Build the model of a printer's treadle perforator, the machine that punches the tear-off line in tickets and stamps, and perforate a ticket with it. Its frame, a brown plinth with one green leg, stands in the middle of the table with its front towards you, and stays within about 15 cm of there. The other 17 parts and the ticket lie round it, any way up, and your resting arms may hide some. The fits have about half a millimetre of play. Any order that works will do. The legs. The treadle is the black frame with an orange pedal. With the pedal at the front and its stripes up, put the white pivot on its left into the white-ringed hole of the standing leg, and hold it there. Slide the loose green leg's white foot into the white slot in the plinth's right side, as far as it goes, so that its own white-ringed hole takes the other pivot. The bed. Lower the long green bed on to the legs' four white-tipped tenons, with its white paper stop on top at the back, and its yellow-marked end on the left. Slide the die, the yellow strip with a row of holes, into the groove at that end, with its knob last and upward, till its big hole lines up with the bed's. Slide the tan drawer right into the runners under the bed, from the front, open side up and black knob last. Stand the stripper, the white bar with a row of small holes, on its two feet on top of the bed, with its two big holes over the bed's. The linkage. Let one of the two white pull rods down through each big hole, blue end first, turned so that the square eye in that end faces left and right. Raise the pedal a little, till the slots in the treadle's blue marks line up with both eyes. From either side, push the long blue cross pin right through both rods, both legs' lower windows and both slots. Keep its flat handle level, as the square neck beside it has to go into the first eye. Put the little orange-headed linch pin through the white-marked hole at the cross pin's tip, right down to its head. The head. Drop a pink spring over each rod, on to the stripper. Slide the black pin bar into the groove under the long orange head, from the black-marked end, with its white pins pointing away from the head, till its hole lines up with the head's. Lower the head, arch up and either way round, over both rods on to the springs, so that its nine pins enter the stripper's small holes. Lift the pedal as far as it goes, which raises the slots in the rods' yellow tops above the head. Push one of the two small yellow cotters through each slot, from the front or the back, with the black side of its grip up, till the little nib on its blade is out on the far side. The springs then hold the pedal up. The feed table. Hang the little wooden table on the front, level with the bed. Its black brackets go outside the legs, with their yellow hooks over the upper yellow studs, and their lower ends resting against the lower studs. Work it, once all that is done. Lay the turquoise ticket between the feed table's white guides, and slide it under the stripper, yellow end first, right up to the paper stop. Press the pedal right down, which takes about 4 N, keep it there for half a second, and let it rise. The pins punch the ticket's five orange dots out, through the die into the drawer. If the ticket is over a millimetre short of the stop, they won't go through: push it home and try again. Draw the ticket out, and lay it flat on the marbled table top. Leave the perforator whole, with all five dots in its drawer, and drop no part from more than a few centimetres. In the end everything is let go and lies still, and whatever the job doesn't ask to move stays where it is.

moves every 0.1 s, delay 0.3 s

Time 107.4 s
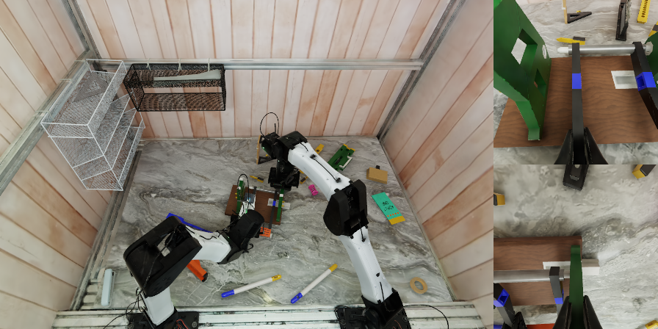C550 R534700385504600497597495478012 L505710370518555581598500479010

R490501502501499504490
R490501502501499504490
R490501502501499503490
R490501502501499503490
R490500502501499503490
R491501501501499504490
R491501501500499504490
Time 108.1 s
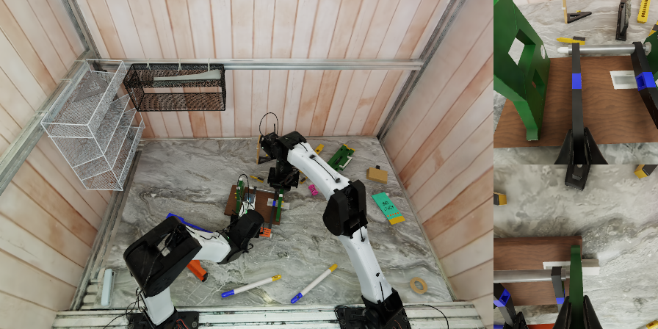C550 R534700385504600497597495478012 L505710370518555581598500479010

R491501501500499503490
R492501501500499503490
R492501501500499503490
R493501501501499504490
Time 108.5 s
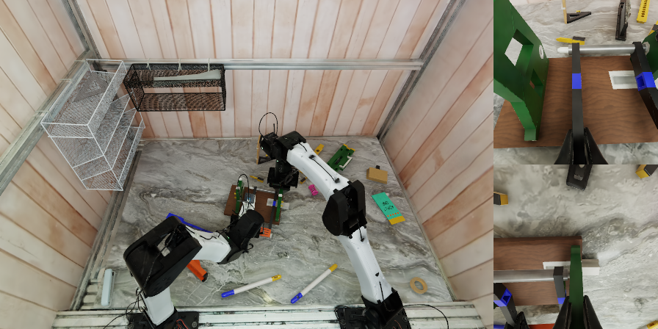C550 R533700385504600497597495478012 L505710370518555581598500479010

R493501501501499504490
R493501501500499503490
R493501501500499503490
R493500501500499503490
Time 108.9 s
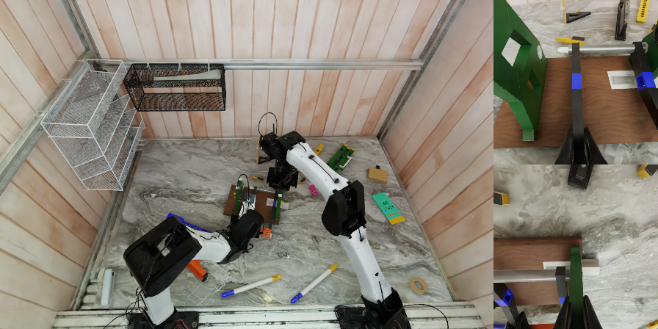C550 R533700385504600497597496478012 L506710370518555581598500478010

R493501501500499503490
R493501501501499503490
R494501501501499503490
R493501501500499503490
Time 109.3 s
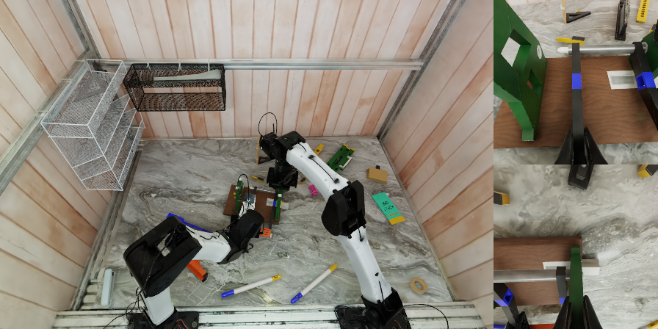C550 R533700385504600497597496478012 L506710370518555581598500478010

R493501501500499503490
R494500501501499503490 L496500502
R493501501501499503490 L492500503
R493501501500499503490 L490500503
R494501501500499503490 L487500502
R493501501501499503490 L484500502501498501491
R494500501501499503490 L482499502
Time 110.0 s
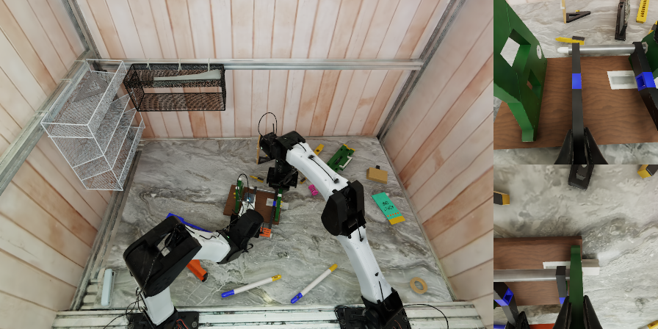C550 R533700385504600497597496478012 L505710370519556581598499478010

R494501501500499503490 L483499502
R494501501500499503490 L483499501
R494501501500499503490 L486500500
R494500501501499503490 L487503498500499502491
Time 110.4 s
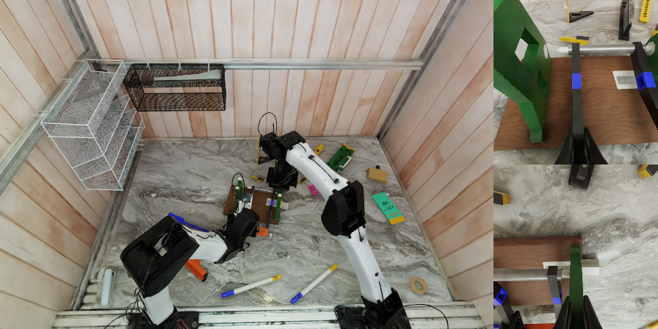C550 R533700385504600497597496478012 L503710371519555581598499478010

R494501501500499503490 L486505498
R494501501500499503490 L486506497
R494500501501499503490 L487506497498499503491
R494500501501499503490 L487505498498498503491
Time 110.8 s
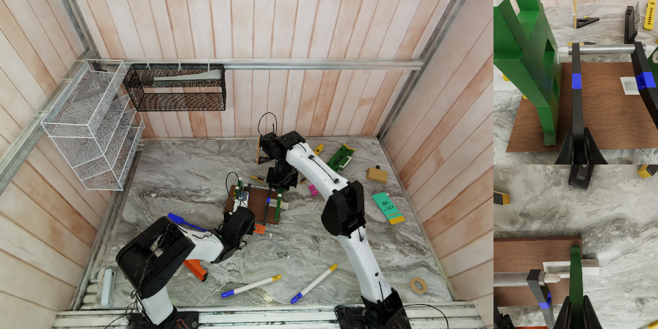C550 R533700385504600497597496478012 L500709372519553582598497480010

R494501501500499503490 L487506498498497503491
R494501501500499503490 L487506498498497503491
R494500501501499503490 L488506498498497503491
R494501501500499503490 L488506497498497504491
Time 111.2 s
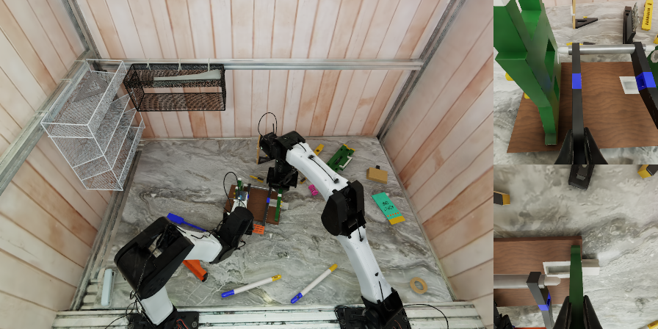C550 R533700385504600497597496478012 L500709372520553582598497478010

R494501501500499503490 L488506497499497504491
R494501501500499503490 L488507498499497504491
R494501501500499503490 L490507499499497503491
R495501501500499503490 L491506500499497503491
R495501501500499503490 L492506500499497502491
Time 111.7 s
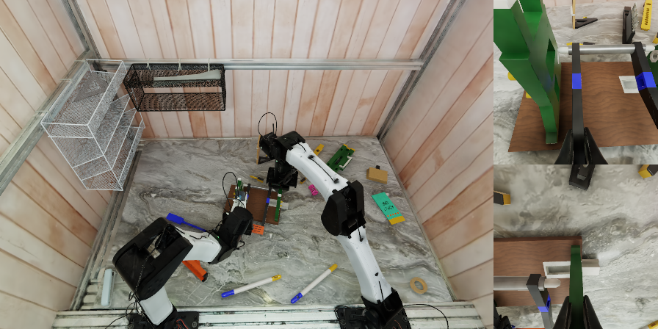C550 R533700385504600497597496478012 L499708372521553582597497478010

R495500501500499503490 L492505500499497502491
R495501501500499503490 L492505500499497502491
R496501501500499503490 L493505500499497502491
R496501501 L493504500499497502491
R496501501 L494504500499497502491
R496501501 L494504500499497502491
R496501501 L494504500499497502491
R496501501 L494504500499497501491
R496501501 L494504500499498501491
R496501500 L494504500
R497501500 L495504500
R497501500 L495504500
R497501500 L495503500
R497501500 L495503500
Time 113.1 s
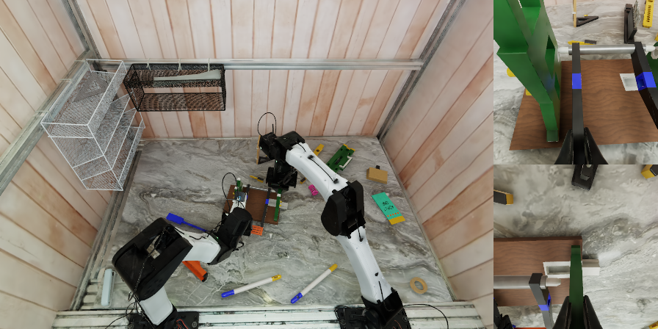C550 R532700385503600497598496479012 L499709371520554582597498478010

R497501500 L496503500
R498501500 L497502500
L497502500
R505501499 L498502500
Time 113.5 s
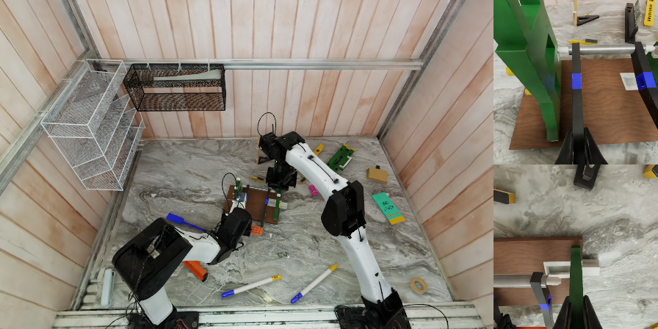C550 R532700385503600498598497479012 L498709371520554582598498478010

R507501498 L498501500
R507501498 L498501500
R507501498 L498501500
R507501498 L498501500
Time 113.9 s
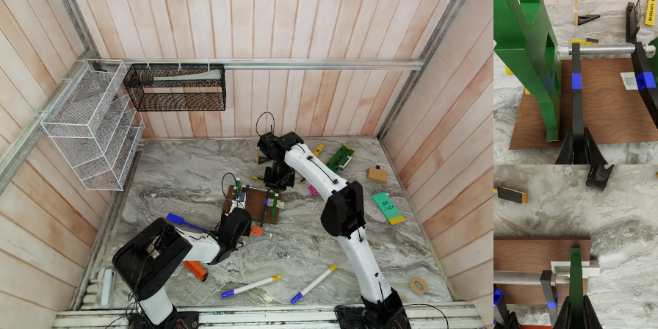C550 R529700385500600499598500480012 L498709371519554582598498478010

R507501498 L498501500
R507501498 L498501500
R506501498 L498501500
R506501498 L498501500
R506501498 L498501500
R506501498 L498501500
R504501498499500498490 L498501500
R502501497500499498490
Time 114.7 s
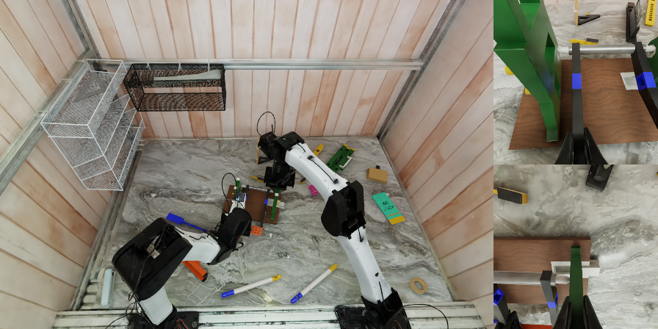C550 R529700386499600499598501480012 L498709371519554582598498478010

R502501497
R502501498 L498501500
R502501498 L498501500
R502501498 L498501500
R502501498
R502501498
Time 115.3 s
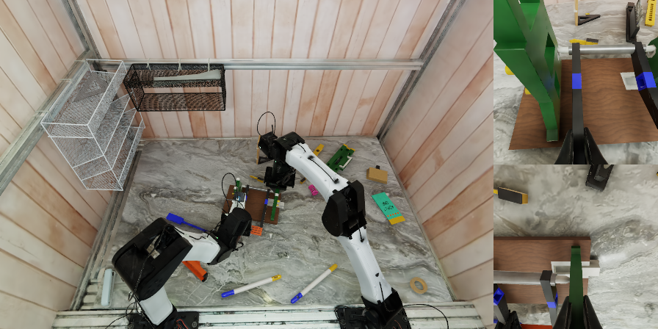C550 R529700385499600499598501480012 L498709371519554582598498478010

R502501498 L498501500
R502501499
L498501500
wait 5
L498501500
hold
L498501500
R501500500500500499514 L501502499499499501491
R501500499500500499514 L504502497
R511499483493500495512 L506503497499498502491
R520494472488500492500 L507503496499497502491
R509483491496500497500 L507503497499497502491
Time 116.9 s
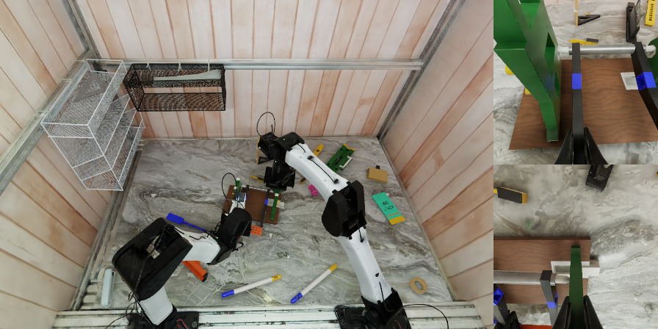C550 R529701385500600498598500480018 L498709371519554582598498478010

R495473513506500504500 L513499497
R499467516508501504500 L516498497500504499491
R506466512506502503500 L515498497500505499491
R517470508504503501500 L515498497500505499491
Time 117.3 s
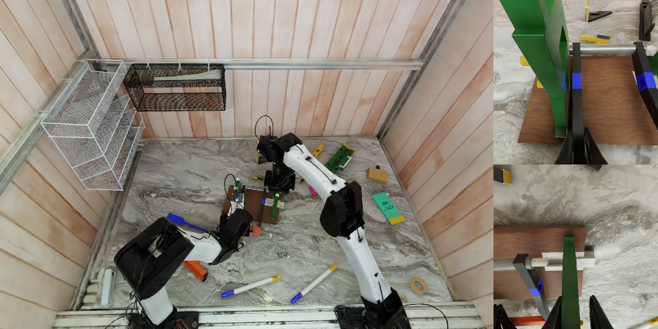C550 R530700382502600494598497481025 L496711371512555583599501485010

R523468511505504502500 L515498497500505499491
R522458530513503506500 L515498497500505499491
R520448547522502511500 L514498497499505499491
R520435558528492516504 L513498497499505498491
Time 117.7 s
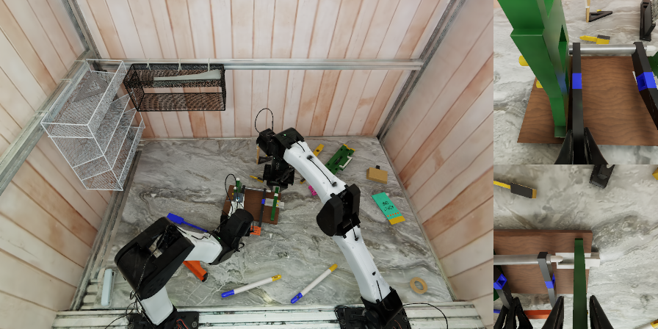C550 R529696385499600498598500482025 L496711371512555583599501485010

R522435560530483518500 L513498497499506498491
R522419568539474525507 L512498497500506498491
R521404573547470530505 L512498497500506498491
R522405565551467529507 L511498498500505498491
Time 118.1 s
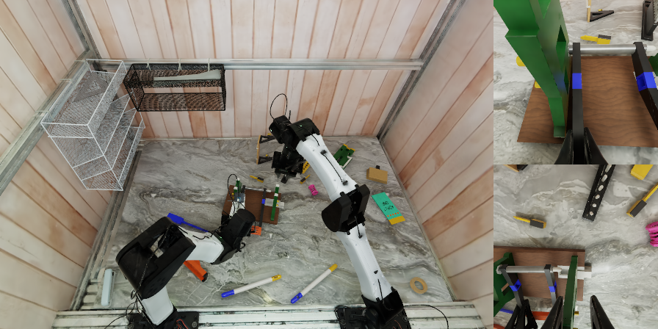C550 R535687395491599511598511484027 L496711371510555583599502487010

R521408556554465526505 L510498498500505498491
R510422548557463522506 L510499499500505498491
R501439540557461518500 L509498499500505498491
R492458523556460515506 L509499498500504498491
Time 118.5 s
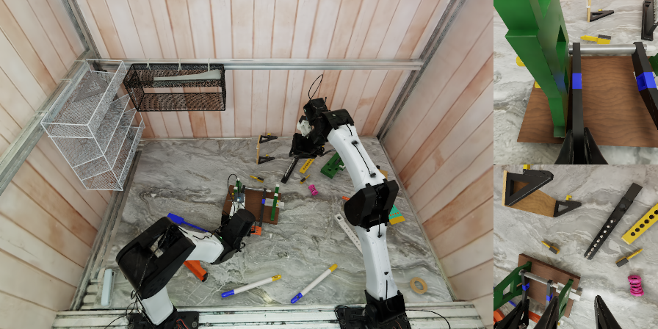C550 R547675411464589529593534510036 L496711371510555583599502487010

R489462514557461514500 L509499499500504498491
R488463501560462514506 L508498499500504498491
R487461494563463514500 L507499499500504498491
R488470483560468514506 L507499499500504498491
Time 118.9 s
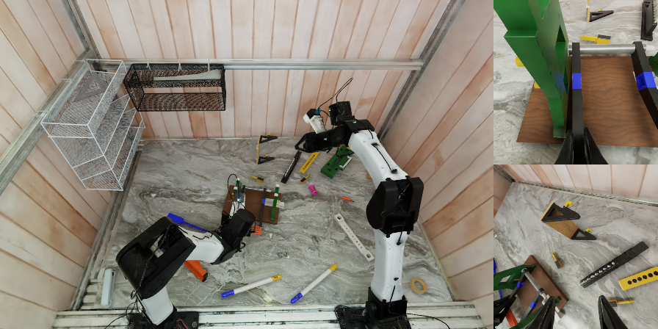C550 R550676417438569538576540551043 L496711371510555583599502486010

R488480476556472513500 L506498499500503498491
R488494468546478511506 L501499500
R489502466539483509500 L497498502
R487498466536485509505 L496498502
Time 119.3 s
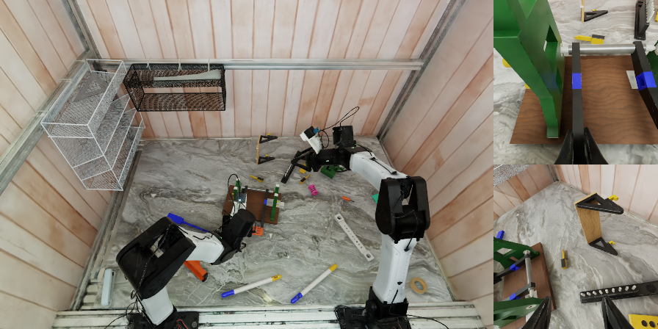C550 R546686410419547534550526583050 L499711370514556582598501482010

R486492467535485509500 L496498502
R482486472531485509500 L497498502
R482489475526487508500 L497498502
R484496481516491506505 L497498502
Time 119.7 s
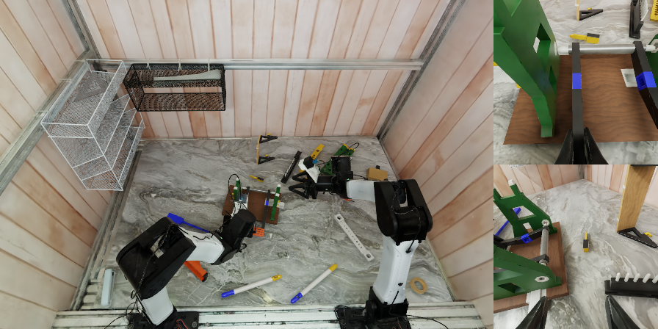C550 R543703395411536528535514593057 L499711370516556582598500481010

R487507483507494505505 L497498502
R492502492505496504500 L498498502
R497492499506498504500 L498498501
R500482505508499504500 L499498501
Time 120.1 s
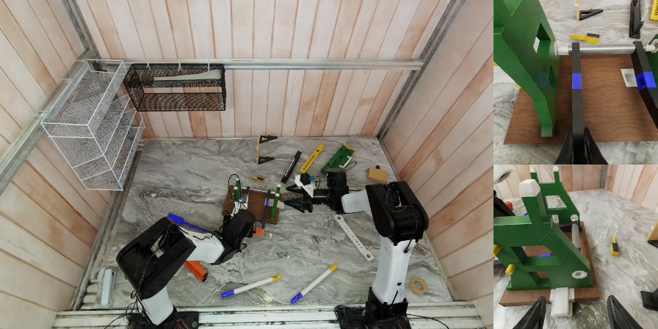C550 R538707385407529521524504597061 L499711370516556582598500481010

R500480505509499504500 L499498501
R500481505508499504500 L499498501
R500481505508499504500 L499498501
R501483504507499503500 L499498501
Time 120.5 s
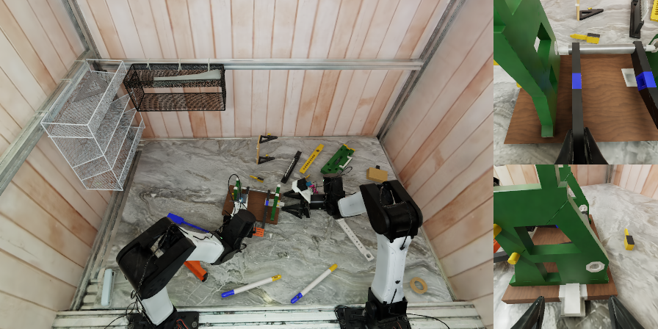C550 R536711382406530519522506597062 L499711370515556582598500481010

R501485504506500502500 L499498501
R501488503504500502500 L499498501
R501490502503500501500 L500498501
R501493502
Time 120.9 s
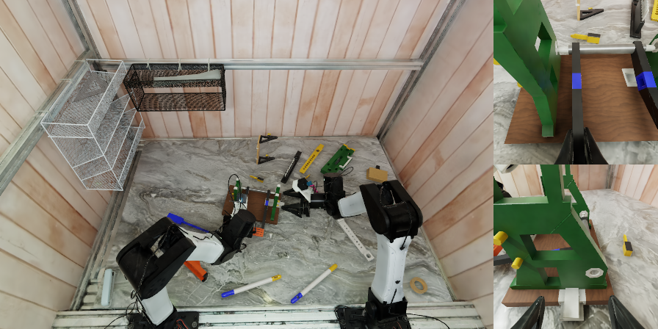C550 R536709383406527519520503598062 L499711370515556582598500482010

R501497501
hold
hold
hold
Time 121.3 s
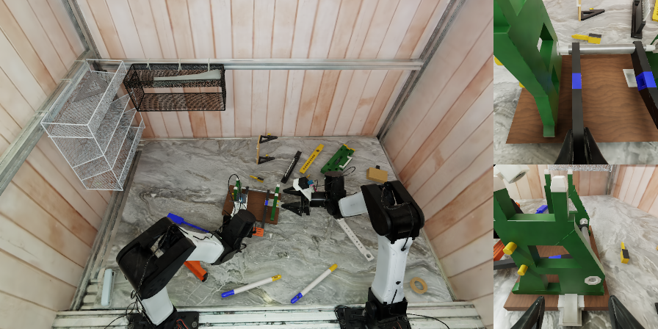C550 R535707383405525519520500598062 L499711370515556582598501482010

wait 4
R496504505500502499500
R492505509500504499500
R490506511500505498500
R489507511500504499500
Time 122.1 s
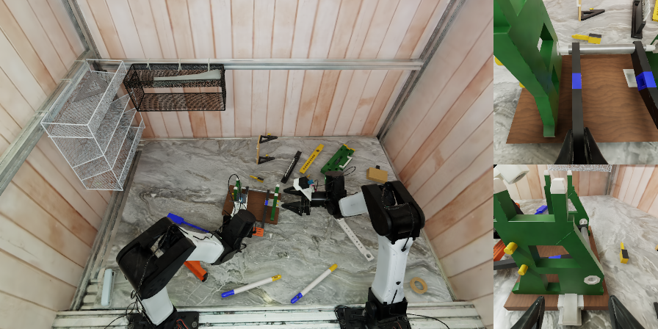C550 R536706383405525519520500598062 L499711370514556582598501482010

R487508509500503499500
R488509509
R489511507
R489511505
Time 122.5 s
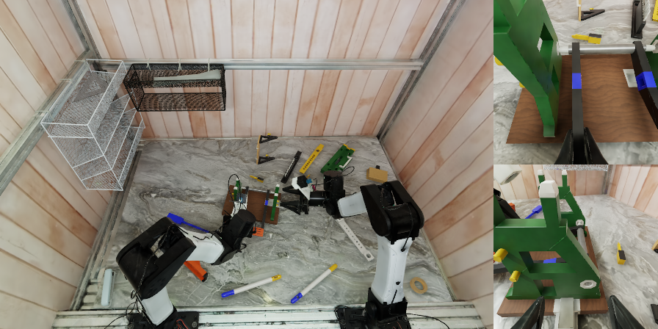C550 R534706384406526522523500597062 L499711370514556582598501482010

R488512504500500499500
R490511504
R493510505500500499487
R495509505500501499487
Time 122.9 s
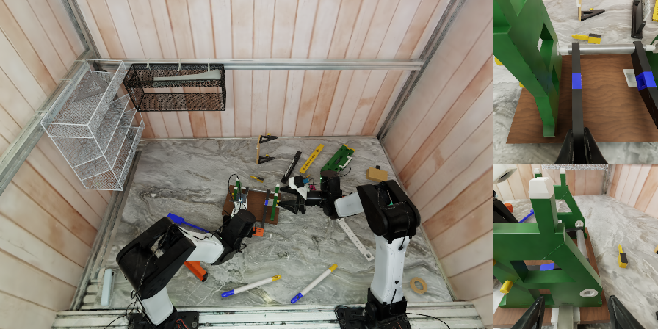C550 R532707385406526522523500597062 L499711370514556582598501482010

R496509504500501499493
R496509504
R496509504
R496508503
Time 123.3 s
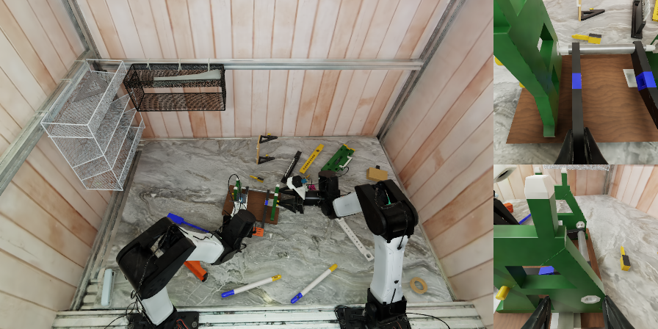C550 R531707385406526521522499598050 L499711370514556582598501482010

R498504502500501500467
R499501502500501500467
R499499502500501500470
R500499502500501500470
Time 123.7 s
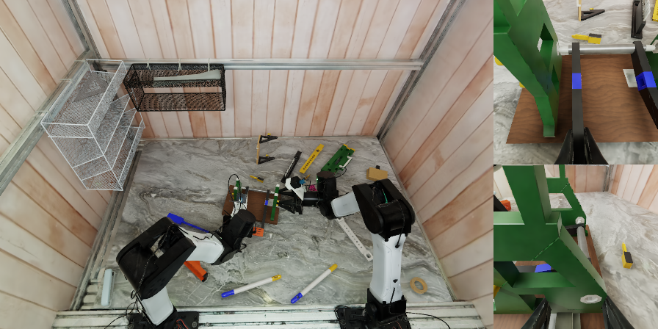C550 R530710385406527522523500597049 L499711370514556582598501482010

R500499502500501500470
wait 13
L499499501
L498498502
L498498502
L498498502
L496500501
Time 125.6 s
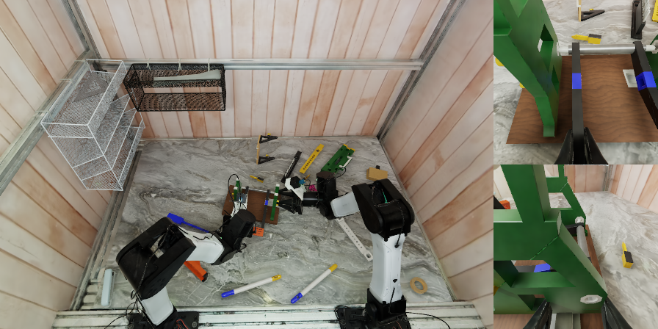C550 R530710386406527522523501597047 L499710370515555582598500482010

L495501501
L493501502
L491501502
L489502502
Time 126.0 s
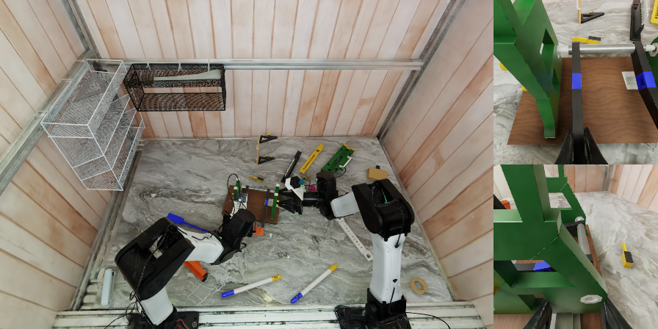C550 R530710386406527522523501597047 L499710370515555582598500482010

L486502502
L487503501
L487505500
L487506499
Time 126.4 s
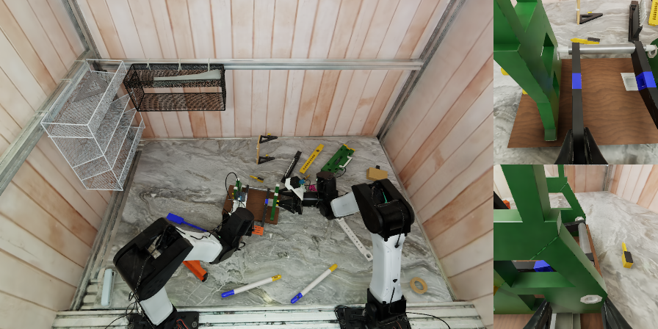C550 R530710386406527522523501597047 L499709371517555582598499481010

L487507498
L487507498499498502491
L487507498499498502491
L488506499499497502491
L489506499499497502491
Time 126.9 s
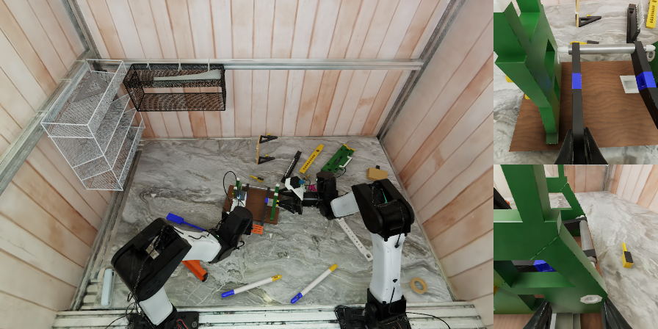C550 R530710386406527522523501597047 L498708372518554582598498479010

L490506499499496502491
L490506499498496503491
L491506500498496503491
L491506500498497503491
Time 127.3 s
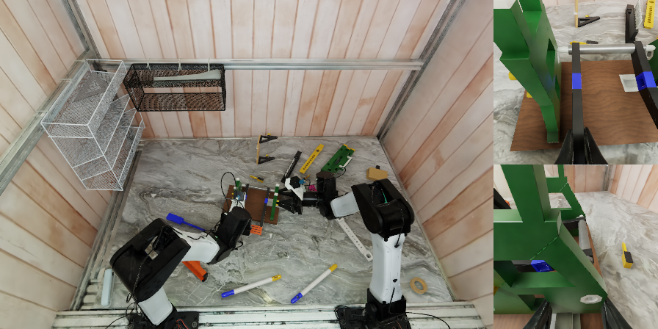C550 R529710386406527522523501597047 L498708371520554582598498478010

L491506500498497502491
L492505499498497502491
L492505499498497502491
L493505499498497502491
L493505499498497502491
L493505499499497502491
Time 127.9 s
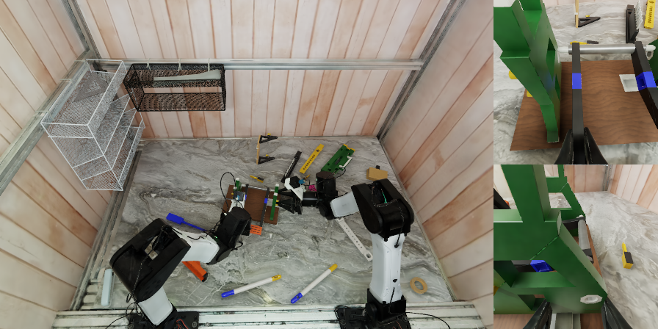C550 R529710386406527522523501597047 L498708371520554582598498478010

L494505499499497502491
L494505499499497502491
L494505500499497502491
L494505500499497502491
L494505500499497502491
L494505499499498502491
L494505500499498502491
L494505499499498502491
L495504499499498502491
L495504500499498502491
L494504500499498502491
R502501499501499500490 L495505499499498502491
R505501499 L495504499499498502491
R506502498500498500490 L498505499499498502491
R507502498 L500505498499498502491
R508502498 L503505497499498502491
R509502498 L506505497499498502491
R508502498 L508505497499498502491
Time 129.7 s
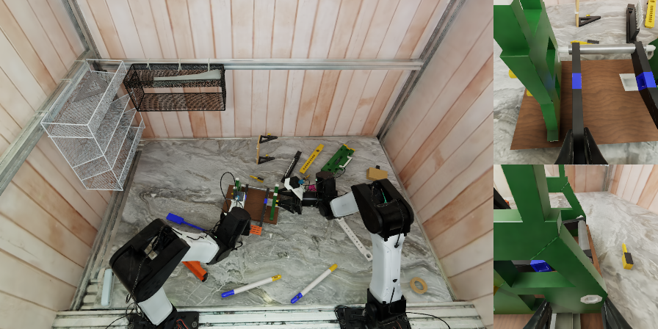C550 R529710386406527522523500597048 L498709371519554582598498478010

R507502497 L509504499
R506502498 L508504499
R506502498 L507504499
R505502498 L507504499
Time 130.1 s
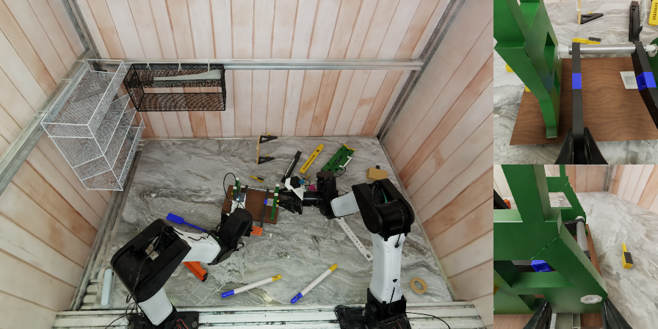C550 R530710386406527521522500598048 L498709370517555582598499481010

R504502498 L507504499
R502502498 L507504499
R501502498 L506503499
R500502499 L507499500
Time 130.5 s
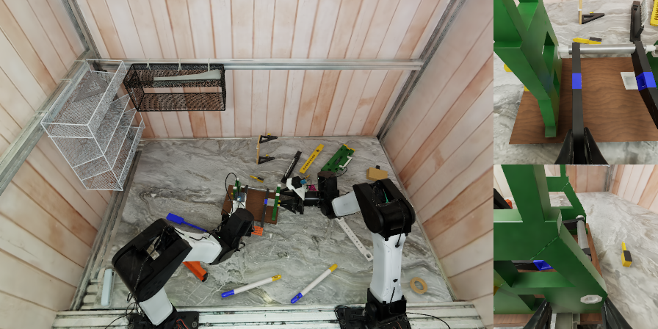C550 R531710386406527521521500598048 L498709370515555582598499482010

R500502499 L512498498500505498491
R500502498 L515498497499507497491
R500502499 L515498497500507497491
R500502499 L515498497500507497491
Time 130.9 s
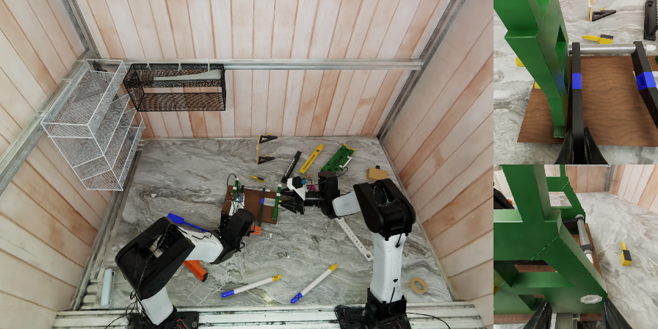C550 R531710386406526520521500598048 L495711371509555583599502487010

R500502499 L514498497500507497491
R500502499 L514498497500506497491
R500502499 L513498498500506497491
R500502499 L512498499500506498491
R500502499 L508498499499505497491
R500502499 L504498500500504497491
R500502499 L501498501500504498491
L501498500500504498491
L499498500499504498491
L496498500499503498491
R500502499 L495498500499503498491
L496498500499503498491
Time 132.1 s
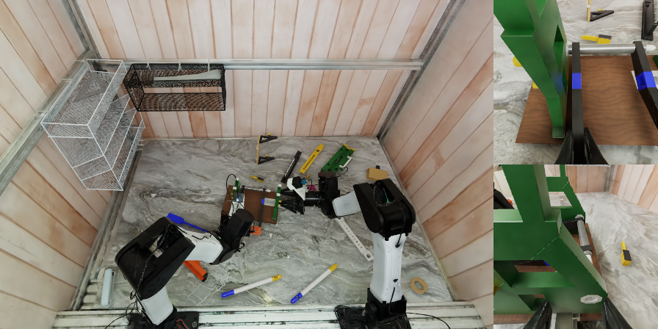C550 R531710386406526521521500598048 L496711371511555583599502486010

L497498500
L497498500
L497498500
L497498500
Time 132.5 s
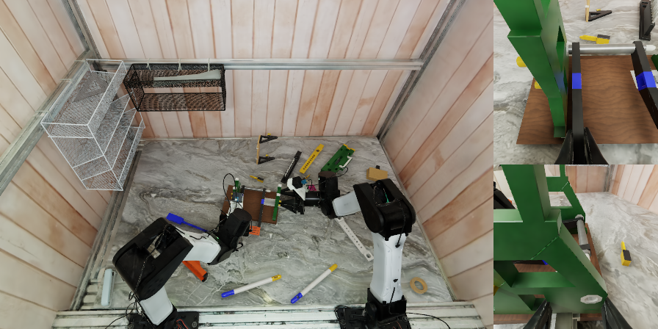C550 R531710386406526521521500598048 L495710371513555582599500484010

L498499500
L498499500
hold
hold
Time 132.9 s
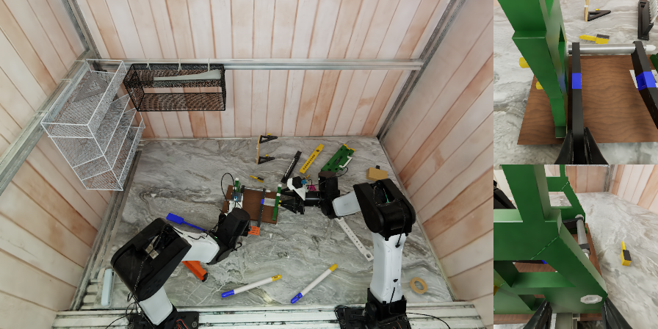C550 R531710386406526521521500598048 L495710371515556582598499483010

hold
hold
R496502500500498499490
R493502501
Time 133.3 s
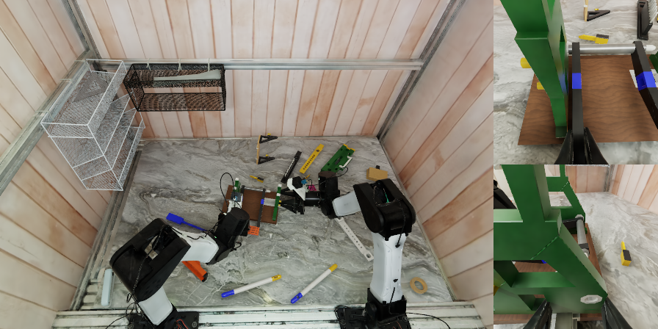C550 R531710386406526521521500598048 L495710371515556581598499482010

R492502501
R490502502
R489501503
R486501503
R483501503
R485501503
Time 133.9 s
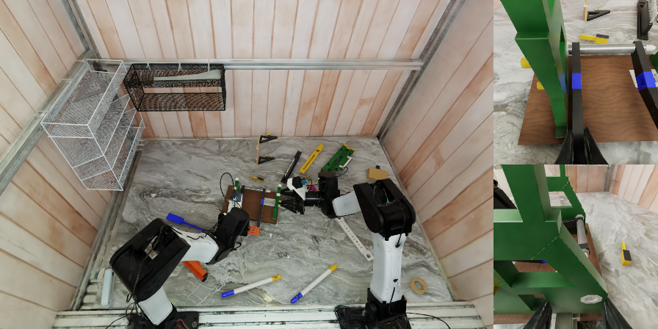C550 R531710386406526520521500598048 L495710371515556581598499482010

R488501503
R491502503
R491501503
R491501503
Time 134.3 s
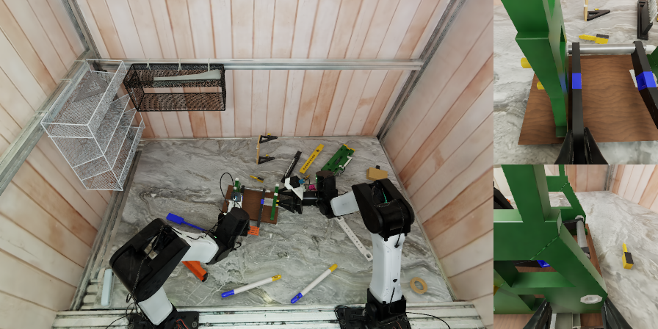C550 R529710386406527521522500598048 L495710371515556581598499482010

R492501502
R496501501
hold
hold
